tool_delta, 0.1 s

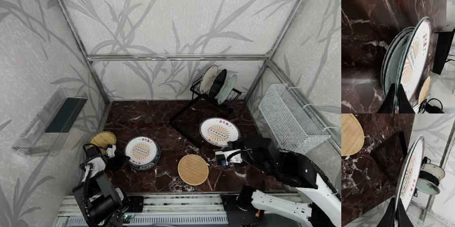R 256 565 296, -27 62 74, -20 -78 59, 5. L -249 823 338, 53 68 51, 57 -73 38, 5. Camera 883, 0 77 64, 100 0 0

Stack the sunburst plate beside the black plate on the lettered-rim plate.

R500500500500500500495 L483503500497494494495
